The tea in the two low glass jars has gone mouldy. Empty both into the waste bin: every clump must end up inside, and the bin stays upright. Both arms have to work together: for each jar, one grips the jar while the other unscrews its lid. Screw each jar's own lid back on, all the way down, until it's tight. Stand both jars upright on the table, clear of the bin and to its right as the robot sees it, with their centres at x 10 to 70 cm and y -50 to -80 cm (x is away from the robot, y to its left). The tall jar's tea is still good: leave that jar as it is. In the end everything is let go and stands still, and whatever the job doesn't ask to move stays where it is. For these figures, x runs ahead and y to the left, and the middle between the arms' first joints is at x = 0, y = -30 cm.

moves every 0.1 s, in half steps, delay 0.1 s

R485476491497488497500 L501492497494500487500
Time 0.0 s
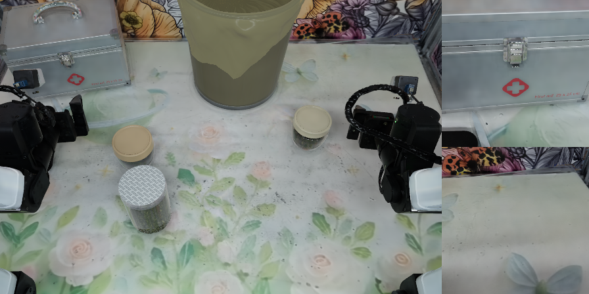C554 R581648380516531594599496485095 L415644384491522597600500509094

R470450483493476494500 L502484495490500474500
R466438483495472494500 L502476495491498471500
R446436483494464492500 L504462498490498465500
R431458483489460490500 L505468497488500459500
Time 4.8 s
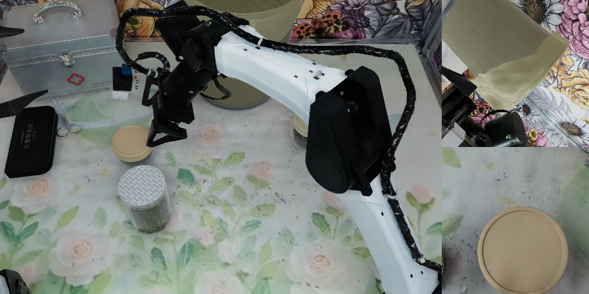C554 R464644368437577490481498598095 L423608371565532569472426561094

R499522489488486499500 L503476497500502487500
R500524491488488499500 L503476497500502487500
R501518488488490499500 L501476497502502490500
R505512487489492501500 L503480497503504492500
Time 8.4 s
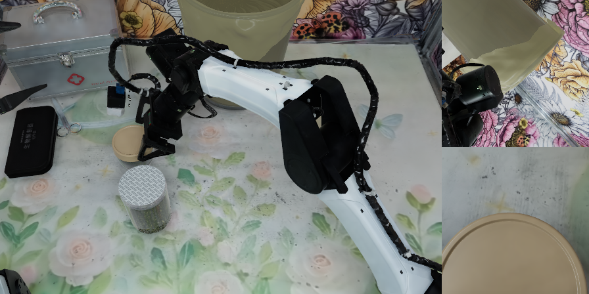C554 R457659370437576487484504599095 L424605370568528567468429562094

R476498500
R471498500505504497500
R475496498505502497500
R481496498
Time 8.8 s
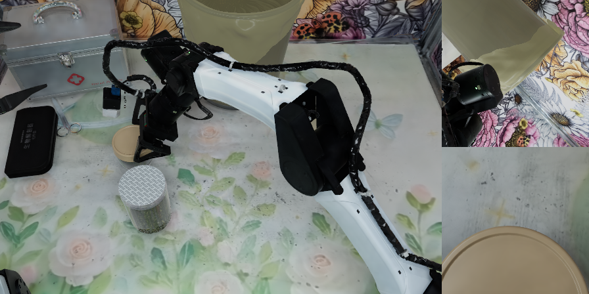C554 R455660369437576487485504599095 L424605371568528568468429562094

R487496500
R492498502
R493498503
R493498503
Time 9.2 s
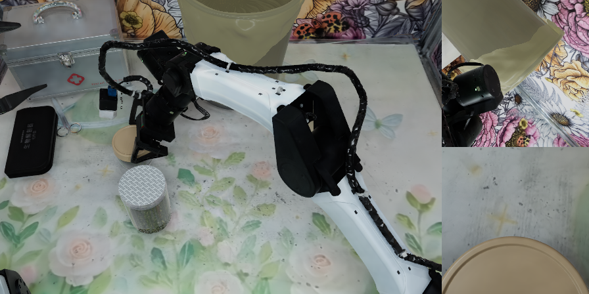C554 R454660369437577487484504599095 L424605371568528568468429562094

R492496502
R494498501
R496500500
hold
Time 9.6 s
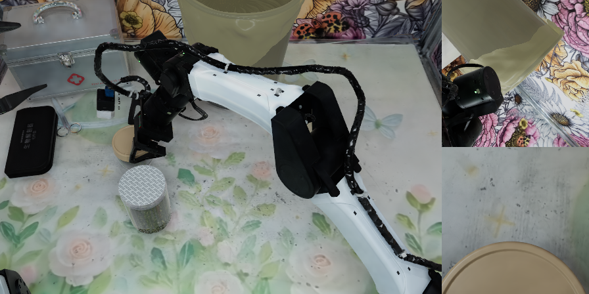C554 R453660369438577489485503599095 L424605371568528568468429562094

R499498503
R499498503
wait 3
R496500502
R495502503
R496502502
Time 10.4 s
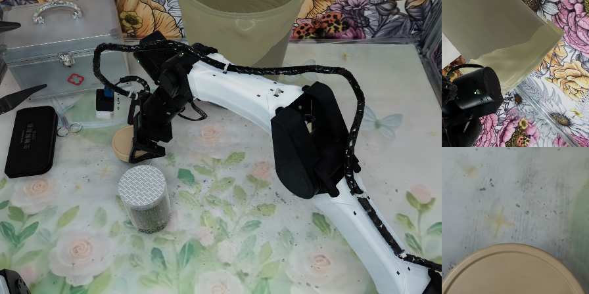C554 R453660369438578489486502599095 L424605371568528568468429562094

hold
R499502498500500500467
R499502498500500500467
R500502500500500500480
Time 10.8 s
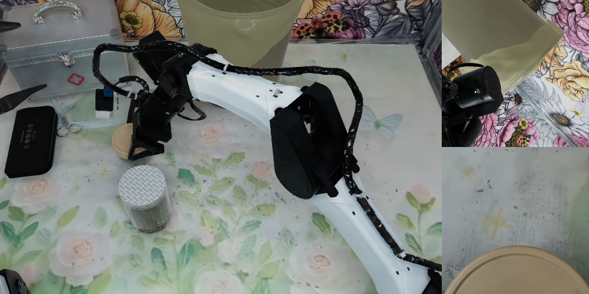C554 R453660369438577489486502599082 L424605371568528568468429562094

R501502497498500501480
R501502497498500501480
hold
hold
R502474499
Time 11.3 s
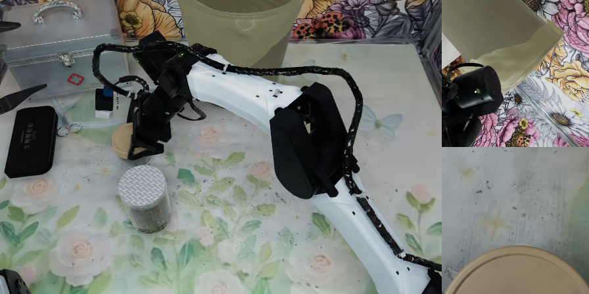C554 R452660369437577490486502599082 L424605371568528568468429562094

R503446503
R510424517502508510490
R513404534508518523490
R523396540511526533490
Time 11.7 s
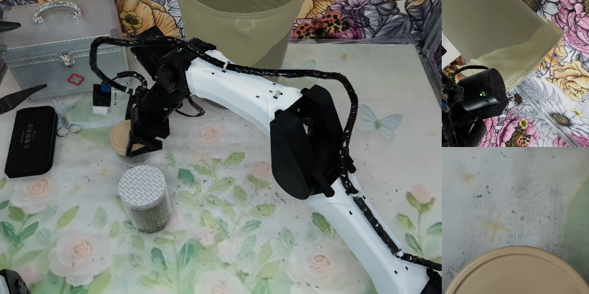C554 R453659369438578489487504599082 L424605371568528568468429562094

R522362558520532544490
R509362558524526542490
R506346552529526548490
R509342540531526552490
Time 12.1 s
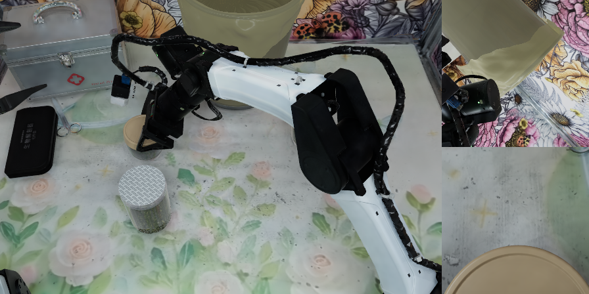C554 R459655373431573498501503600082 L424605371568528568468429562094

R531342523531530552490 L510464482500508500500
R514352525530522546490 L510464482500508500500
R518340529533526548490 L522434466502514499500
R506358537532520540490 L522462466497512495500
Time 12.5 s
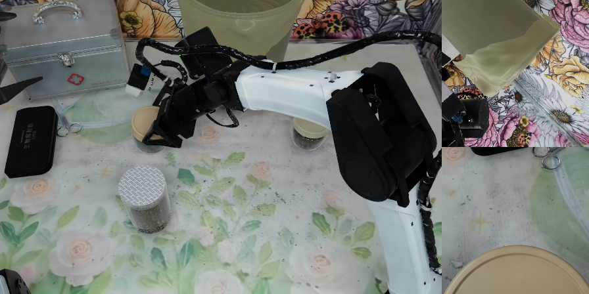C554 R464647372423563510513500599082 L424599370569528567470427561094

R527360525531524543490 L531444453495518494500
R535350523533528547490 L538428443495524494500
R545344517534532550490 L558430434496532495500
R529350524533526544490 L549464444495526494500
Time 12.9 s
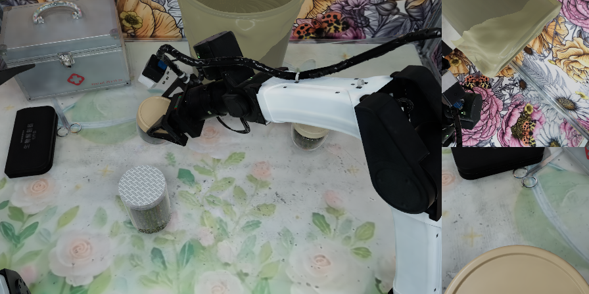C554 R469641371418554521524498597082 L427588366573528563475425562094

R523342527536526545490 L560496439487528491500
R521354526534522541490 L555506448487524491500
R534360517532524540490 L564520453492526493500
R541354517533528542490 L567538458495526494500
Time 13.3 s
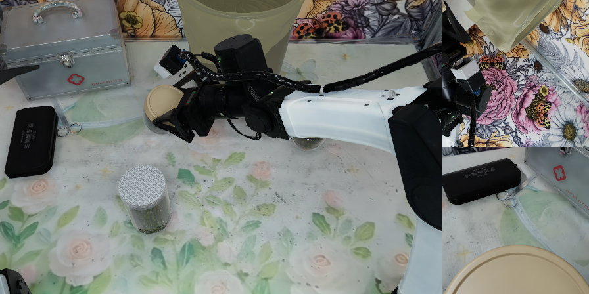C554 R474634371416543533535496594082 L434585360579529553482427566094

R541350518533528544490 L566552461497524493500
R529360520533522538490 L543536469499516494500
R531360514534522540490 L541534474505514496500
R539364508534526541490 L546542476505514496500
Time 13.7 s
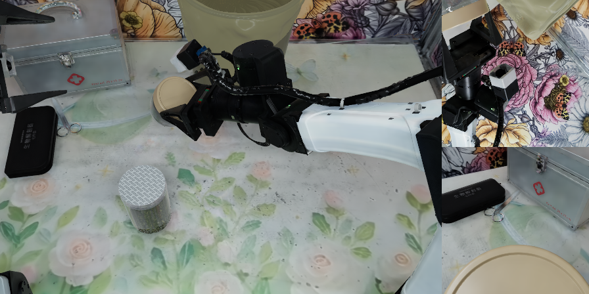C554 R478627370416533543544497590082 L442592356585530544488430570094

R545366501533528542490 L556554474502518495500
R545364492536530545490 L563550484500518496500
R543362484537530547490 L565542497503516497500
R541368479537528547490 L565536503504516498500
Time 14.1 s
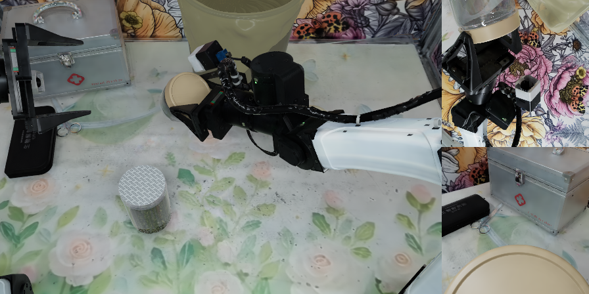C554 R485624368419524554555497583082 L451601353589529535494430571094

R526372486534522541490 L541522503504508500500
R524376489534520540490 L532510512504504500500
R525380488533520538490 L529508515502504499500
R528388485532518536490 L533510514
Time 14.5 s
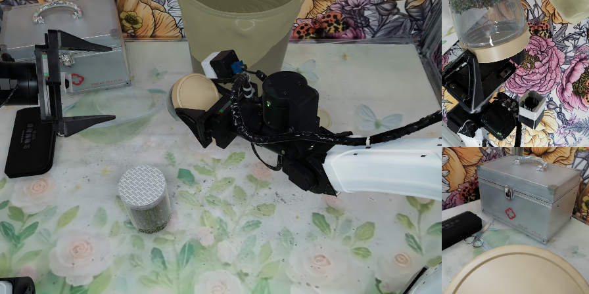C554 R488622365422515561562498579082 L459603354591527530499428569094

R524390485531516534490 L532514512496506500500
R522390490530516532490 L524516513
R522390490528514533490 L518516511
R522392490528512531490 L518510510498502501500
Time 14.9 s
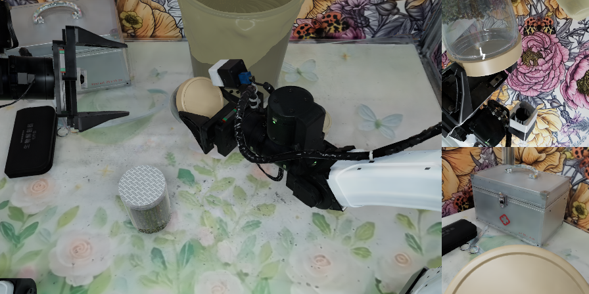C554 R489621362425509565566499575082 L464604356592527527501428570094

R522394490528512531490 L517506508
R521396488527512529490 L517508508498504501500
R519398489527512529490 L514506507
R517398494524510529490 L509504505
